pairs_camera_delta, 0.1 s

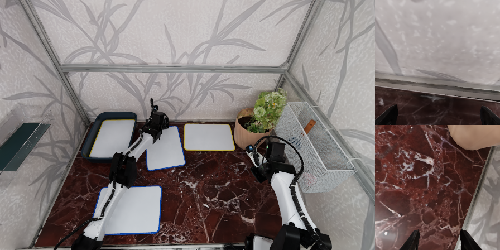R 326 199 836, 12 21 97, 84 -54 1, 44. L -187 -27 1171, -12 -33 94, 99 -10 10, 84. Camera 888, 2 -69 -73

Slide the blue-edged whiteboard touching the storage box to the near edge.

R: position x=+0 y=+0 z=+0 rotation rx=+0.0 ry=+0.0 rz=-0.1 grip=+1 | L: position x=-16 y=+14 z=+15 rotation rx=-0.9 ry=-2.4 rz=-1.0 grip=+1
